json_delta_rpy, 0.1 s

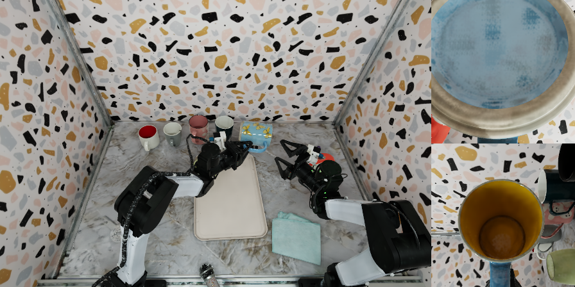R 400 -180 213, 82 57 -1, -1 0 -100, 94. L 429 -69 212, 58 -82 0, 0 0 100, 18. Camera -120 64 882, 64 -2 -77, -1 -100 1

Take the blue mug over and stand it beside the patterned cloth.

{"right": {"position": {"x": 8.3, "y": 7.1, "z": -0.2}, "grip": 1.00}, "left": {"grip": 0.00}}
